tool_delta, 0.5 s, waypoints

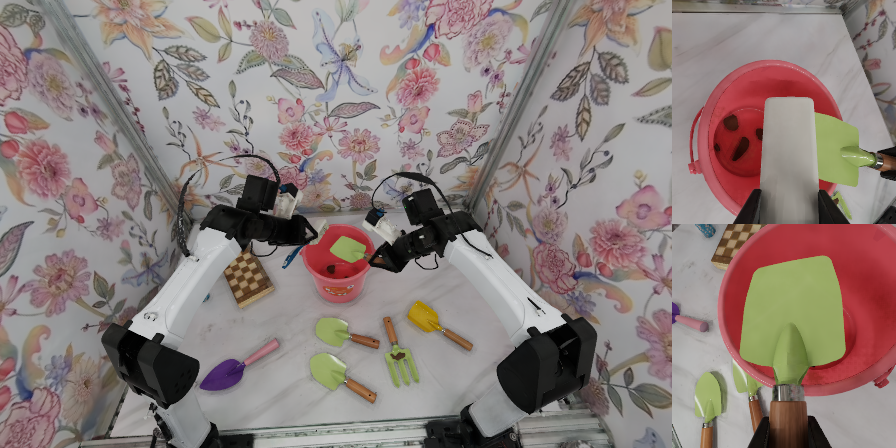R 82 587 414, -62 75 22, 58 25 78, 21. L -88 541 464, 57 70 43, 82 -47 -32, 33. Camera 822, -2 73 68, 100 3 0

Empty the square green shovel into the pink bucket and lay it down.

R502491499500501500479 L501499501500500500467
